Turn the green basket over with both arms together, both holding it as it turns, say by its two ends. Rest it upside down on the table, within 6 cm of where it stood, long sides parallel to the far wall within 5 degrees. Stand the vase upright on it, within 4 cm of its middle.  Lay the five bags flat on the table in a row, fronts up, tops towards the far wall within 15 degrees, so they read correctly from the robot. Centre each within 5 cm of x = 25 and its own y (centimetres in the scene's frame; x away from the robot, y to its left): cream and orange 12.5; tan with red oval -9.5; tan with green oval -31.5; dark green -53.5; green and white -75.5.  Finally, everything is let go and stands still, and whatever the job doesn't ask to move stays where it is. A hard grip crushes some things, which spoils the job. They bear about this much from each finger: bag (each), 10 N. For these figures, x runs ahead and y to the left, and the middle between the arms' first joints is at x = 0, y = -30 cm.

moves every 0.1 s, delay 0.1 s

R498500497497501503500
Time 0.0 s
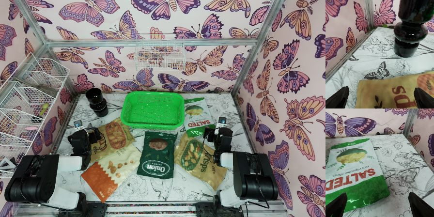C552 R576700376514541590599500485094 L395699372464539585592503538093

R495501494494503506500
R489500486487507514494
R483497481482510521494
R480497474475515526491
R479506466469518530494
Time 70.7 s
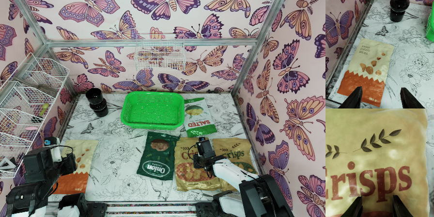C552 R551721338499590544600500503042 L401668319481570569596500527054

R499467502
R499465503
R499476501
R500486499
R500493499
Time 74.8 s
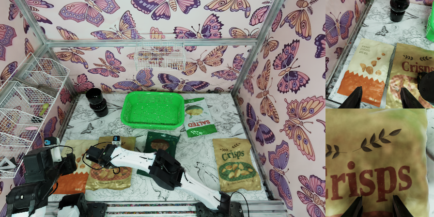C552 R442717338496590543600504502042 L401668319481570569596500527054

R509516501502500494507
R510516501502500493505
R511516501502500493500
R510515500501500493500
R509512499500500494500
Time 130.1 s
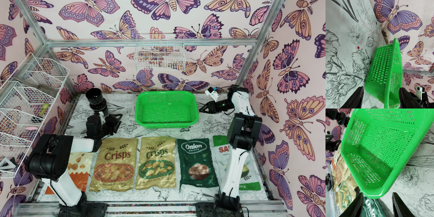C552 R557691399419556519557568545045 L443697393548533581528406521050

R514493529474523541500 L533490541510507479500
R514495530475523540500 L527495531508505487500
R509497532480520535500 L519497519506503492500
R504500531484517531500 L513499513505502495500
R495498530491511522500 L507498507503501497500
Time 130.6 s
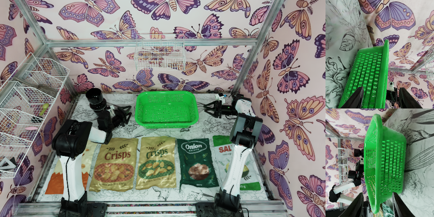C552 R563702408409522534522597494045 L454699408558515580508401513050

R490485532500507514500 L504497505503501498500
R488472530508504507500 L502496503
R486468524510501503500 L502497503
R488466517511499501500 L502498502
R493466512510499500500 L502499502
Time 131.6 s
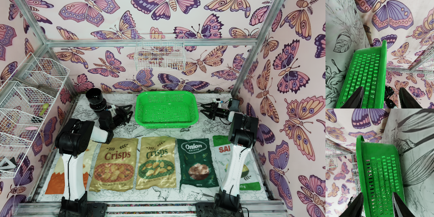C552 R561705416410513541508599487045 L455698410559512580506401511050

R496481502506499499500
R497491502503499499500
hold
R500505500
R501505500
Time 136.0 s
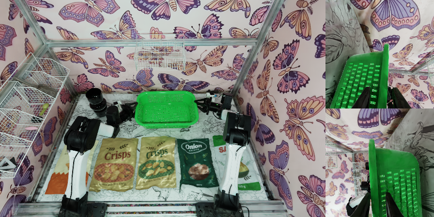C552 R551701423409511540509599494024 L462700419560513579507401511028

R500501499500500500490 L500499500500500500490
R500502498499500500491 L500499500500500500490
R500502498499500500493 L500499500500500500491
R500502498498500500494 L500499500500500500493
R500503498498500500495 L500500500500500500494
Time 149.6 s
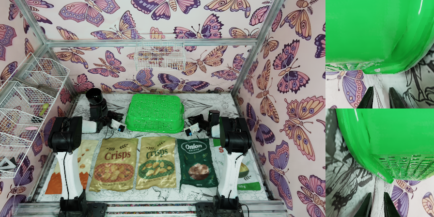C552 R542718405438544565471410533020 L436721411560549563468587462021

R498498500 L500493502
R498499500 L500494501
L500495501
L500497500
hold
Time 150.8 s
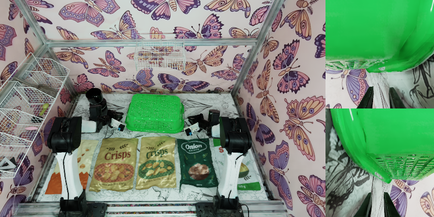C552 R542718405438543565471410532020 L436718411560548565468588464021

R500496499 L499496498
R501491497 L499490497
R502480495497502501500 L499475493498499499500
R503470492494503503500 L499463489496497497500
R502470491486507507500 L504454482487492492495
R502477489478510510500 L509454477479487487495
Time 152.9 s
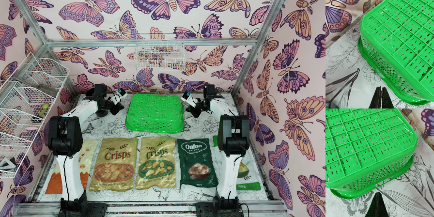C552 R537701407443574536551497586000 L441702413546575547569503427000

R495532503494502498500 L507530507495497501500
R498522502496501498500 L504520508498498501500
R500516501497501497500 L501514509
R500515500497501497500 L500512508
R500516499497501497500 L500512507
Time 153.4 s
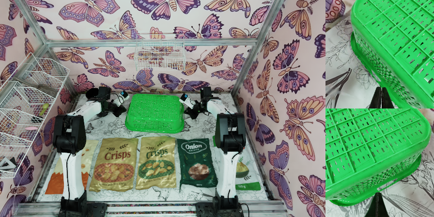C552 R535707408444575534552500585000 L443708413546577544570498429000

R500517498497500497500 L500513507
R500517498497500498500 L500512505
R500516497497500498500 L500508502
R500512498497500498500 L501503501
R500505498 L500498501
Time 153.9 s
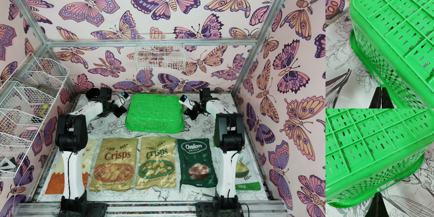C552 R535710408445577533553501585000 L443711415545578543571498430000

R500501499 L500498501
hold
hold
hold
hold
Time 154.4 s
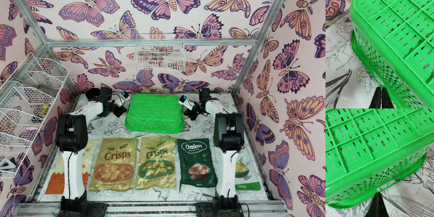C552 R535711408446578533553501585000 L443711415545578544571499430000

hold
R495500500 L505499500
R490500500 L510500499
R486500501 L514500499
R485500502 L515500499
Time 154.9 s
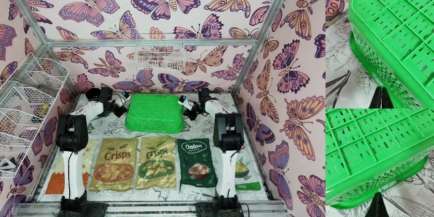C552 R533711408446578532552502585000 L444711415545578544571499430000

R489500503 L511500499
R491500504 L510500499
R488500503 L513500498
R487500503 L513500498
R484500503 L516500497
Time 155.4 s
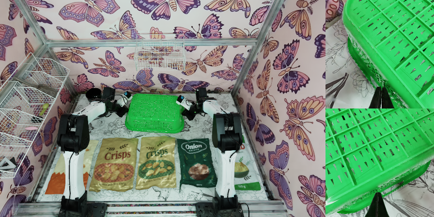C552 R532711408448579532554502584000 L446711415543579545572500431000

R481499503502499502500 L519499496
R481499502502498503500 L519499496500503498500
R482499502502498503500 L519499495500503498500
R482499501502497504500 L519499494499504497500
R482499500502497504500 L519499494499504497500
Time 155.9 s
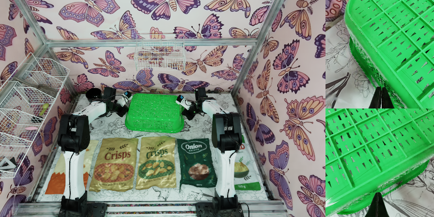C552 R532711409449580533556501583000 L446711416540579546574502433000

R482499500502497504500 L519499494499505497500
R482499500502496504500 L519499494499505497500
R483499500502496504500 L519499494499505496500
R483500499501496504500 L518500493499505496500
R483500499501496504500 L518499493499505496500
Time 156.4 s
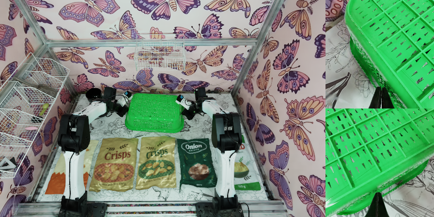C552 R532711409450580534556501583000 L446711416539579547575502433000

R483500502501496504500 L518500493499505496500
R483500505501496504500 L518500493499505496500
R483499510501496504500 L519500492499505496500
R483499512501496504500 L519500491499505496500
R483499510500495505500 L519500490499505496500
R483499506499495505500 L518501490498505496500
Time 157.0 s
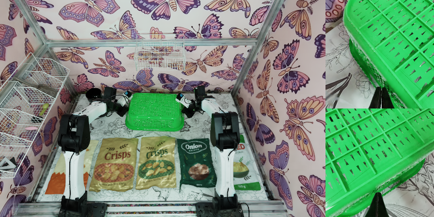C552 R532711414451580535557498582000 L446711417539579548575503434000

R482499500499495506500 L517501489498506496500
R482499496499495506500 L517501489498506496500
R481499493499495506500 L517501489498506496500
R481499494499494506500 L517501489498505496500
R487499493499494506500 L511501489498506496500
R492499493499494506500 L506501490498506497500
R493499493499495506500 L506501490498506496500
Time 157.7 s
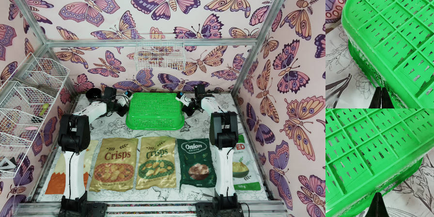C552 R532711416452580536557498582000 L446711417539579548575503434000

R496499492499495506500 L502501490498505496500
R499499492498495506500 L500501490497505496500
R502500492498496506500 L497501490497505496500
R504500492498496505500 L494501491497504497500
R506500492498497504500 L490501492498503498500
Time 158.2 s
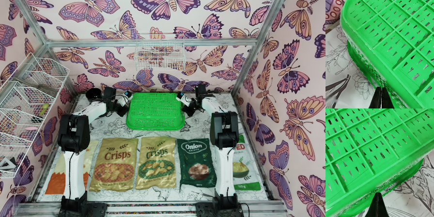C552 R533711416449579535555498583000 L447711416542578547573502432000

R508501493498498504500 L488502493498502498500
R508501493498498503500 L488502494
R508502493498499503500 L488502494
R508502494 L487502495
R508502494 L487502495
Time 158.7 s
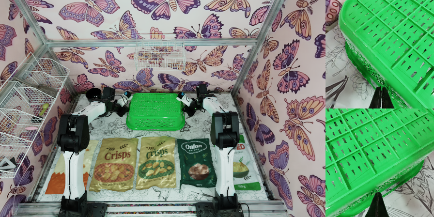C552 R533710415447578534553499585000 L447711416545577545571500430000

R508502494 L487502495
R508503494 L487502495
R506502495 L489502495
R504501496 L491500497
R504499498 L492497500
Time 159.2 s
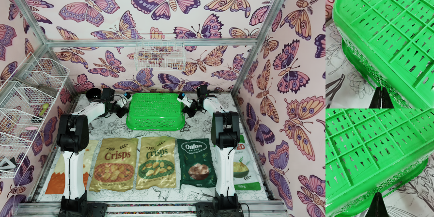C552 R533711414445577532552502585000 L447712414546577543570498429000

R504499499 L493495502
R504497501 L494494503
R504496502 L495494503
R503496503 L496495503
R503496503 L497495503
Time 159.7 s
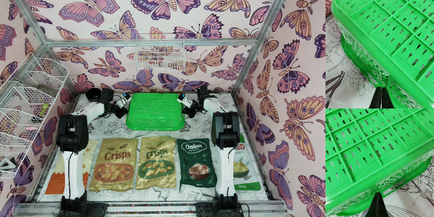C552 R533712413444577531552503585000 L445712413546578542570497429000

R503496503 L498497502
R502496503 L498499502
R502496503
R501496503
R501496502
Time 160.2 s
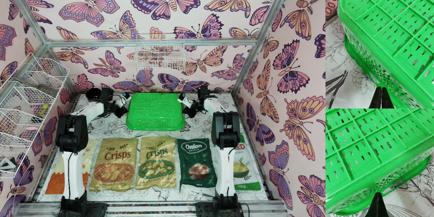C552 R533712413444577531552503585000 L445711414545578544571498430000

R501496502
R501496502
R501496502
R500496502
R500496502
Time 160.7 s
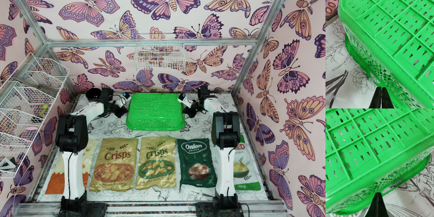C552 R534712413445577531552503585000 L445711414545578544571499430000

R500497502
R500498501
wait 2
R501491501 L500492499
R502484500 L499483498
R505466496 L494461493501499500500
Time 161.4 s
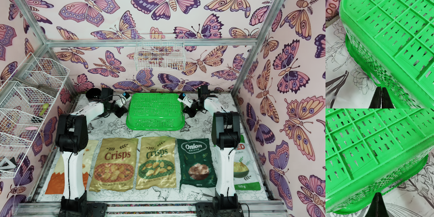C552 R534710414445577532552502585000 L445711414545578544571499430000

R509451492499501500500 L490440489502498499500
R516449478498507499523 L477435478511491496532
R521455464496512499523 L467442468518484493532
R528476444492520498522 L455463455524476489537
R533493436490526498507 L449472460531470486517
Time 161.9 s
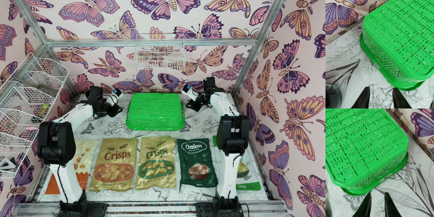C552 R539689408448576539558498581023 L436693403543572555578502437035

R537505434489530498510 L443476474539468484527
R538506439491533497507 L439471487545467484519
R539503443494535498511 L434469505549470484530
R539501442496535498507 L430468514551472485521
R540502441497536499510 L441473523546478488519
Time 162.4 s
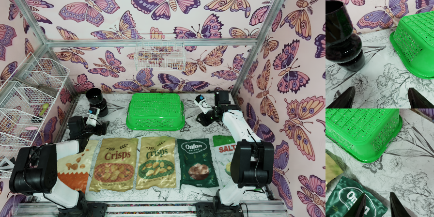C552 R552685379467582547583502555040 L414695387523541588596504473081

R541502441497536499507 L452484525539482490508
R539504443497535499510 L471486522529489493500
R537506443496534499506 L487479519522494497500
R529511454494527500505 L496470516518498499500
R522515465492521501500 L498476512513499500500
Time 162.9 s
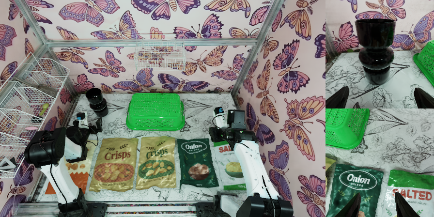C552 R567678355491580560599499517054 L400696394509510599600499492093

R513518481492513501500 L500493506506499499500
R507521489492508501500 L501503504
R503520493493504501500 L501507504
R502517495494503501500 L501508504
R501515496494502501500 L500506503
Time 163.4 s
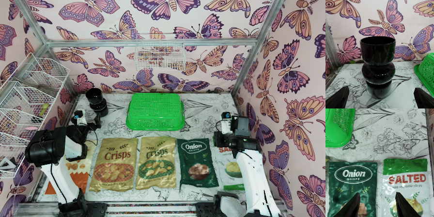C552 R570679349498581559600499504055 L399691396508502600600500492093

R501515497495502501500 L500501502
R501513497495501501500 L500498502
R501510498496501500500
R501505500
L501502500
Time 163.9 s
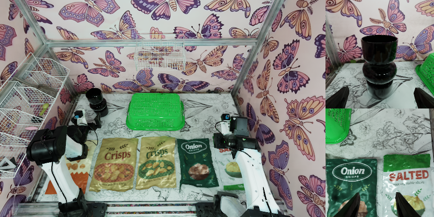C552 R571682348499583555600500502055 L399691396507502600600499493093

L501502499
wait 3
L500501506
L499501512
L497500525
L496502535
L497505538
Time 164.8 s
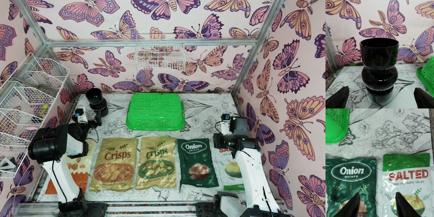C552 R571682348499584555600500502055 L398689403507498600600500493093

L499508536496500500500
L500511531495500499500
L500511527495499499500
L500511521495499499500
L500510517495499500500
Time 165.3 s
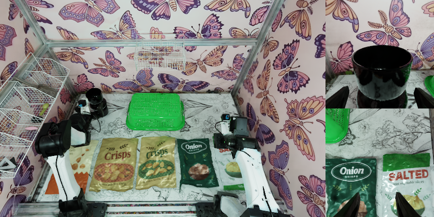C552 R571682348499584555600500502055 L398690415508498600600500492093

L499509515495499500500
L499508513496499500500
L499507512497500500500
L500507510497500500500
L499507508497500500500
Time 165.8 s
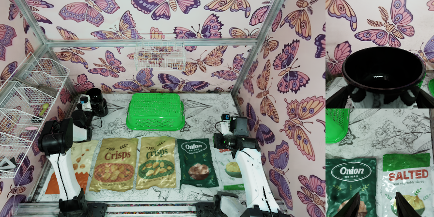C552 R571683348499584555600500502055 L399690420507500600600500493093

L500506508497500500500
L500505509
L500505508
L500505505
L500505502
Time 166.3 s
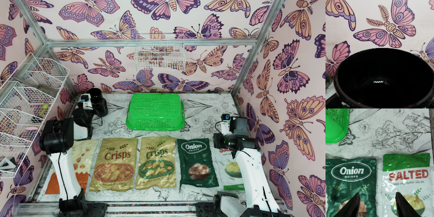C552 R571682348499584555600500502055 L399691423508500600600500492093

L499505502
L499505502
L499504502
L499504501
L500503501
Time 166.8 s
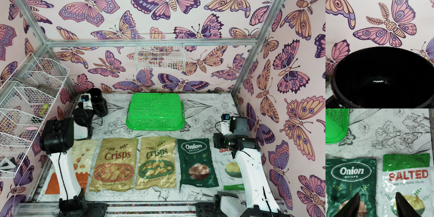C552 R571682348499584555600500502055 L399691424508502600600500492093

hold
L500500500500500500478
L500500500500500500478
L499500500500499500488
L499500500500500500489
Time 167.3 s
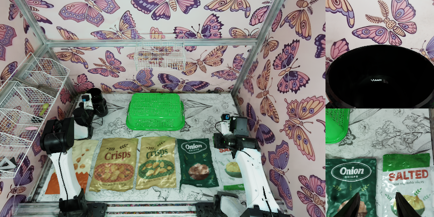C552 R571682348499584555600500502055 L399692424508503600600500492083

L499500500500500500489
L499500500500500500489
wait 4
L500495500501500500490
L500490500503500500490
L501476500505500499490
L501462500508500499490
L505445499507500500490
L509427499507500500490
L508429499507500500490
L512413498510500501490
L508413499515500501490
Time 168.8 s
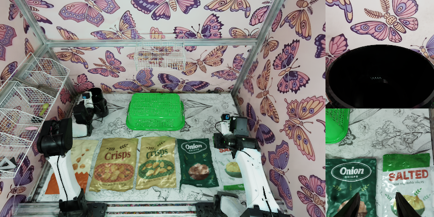C552 R571682348499584555600500502055 L401691423507514599600497493083

L504415500518500502490
L501417502521500502490
L499419503522500502490
L499416503524500502490
L499415503524500502490
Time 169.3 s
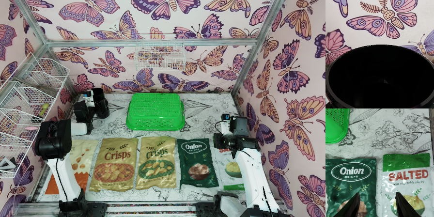C552 R571682348499584555600500502055 L403691423507519598600496493083

L500417502524500503490
L500425501522500503490
L505421500518500502490
L508432499513500502490
L509445499507500501490
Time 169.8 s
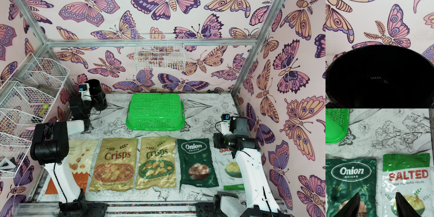C552 R571682348499584555600500502055 L403671424507506600600498493083

L508469499
L504493500
L500510501497499500490
L499516502496499500490
L499512501
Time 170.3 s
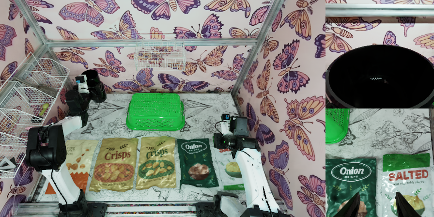C552 R571682348499584555600500502055 L405658423508500600600499492083

L499508501
L500507501
L500507501
L500507501
L507506500
L514506500500502500490
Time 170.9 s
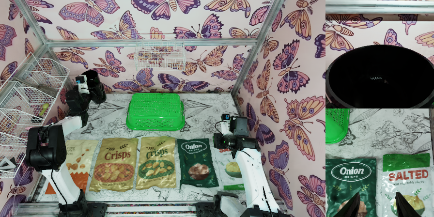C552 R571682348499584555600500502055 L405658423507501600600499493083

L529506498499505500490
L540506496499507500490
L541505495499507500490
L542503494499506500490
L540499494500506501490
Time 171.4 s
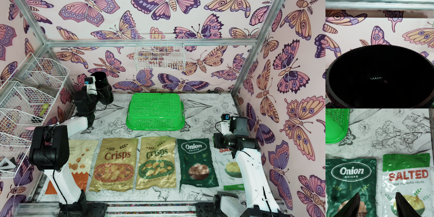C552 R571682348499584555600500502055 L418661423514502599599499486083

L538497493500505501490
L539496493500505501490
L541496492500505501490
L540496492500505501490
L541496493500506501490
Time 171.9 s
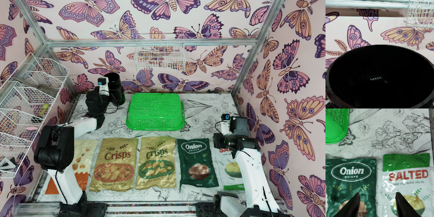C552 R571682348499584555600500502055 L436661421523503597597499477083

L540496493500506501490
L539496495499505501490
L540498496499505501490
L541499497500505501490
L541498499500505500490
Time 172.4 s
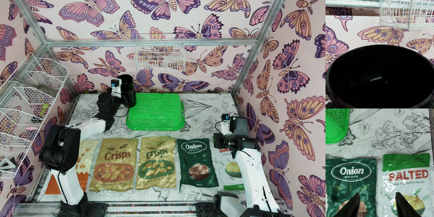C552 R571682348499584555600500502055 L455661417533503594594499467083

L541501500500506500490
L541502501500506501490
L540502501500505501490
L542502500500505501490
L543502499500505501490
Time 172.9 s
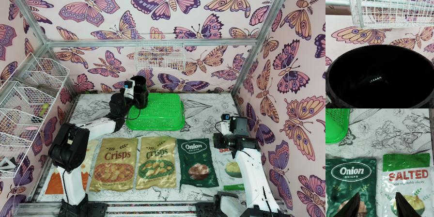C552 R571682348499584555600500502055 L471662416541503591591500459083

L542502499500506501490
L539504501499505501490
L534504503499504501490
L528505505499503501490
L519504505
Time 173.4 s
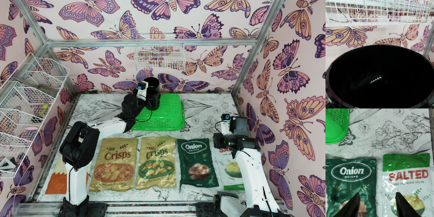C552 R571682348499584555600500502055 L488663414548503588588500452083

L510508506
L503510508
L501510509
L499505508
L499503506
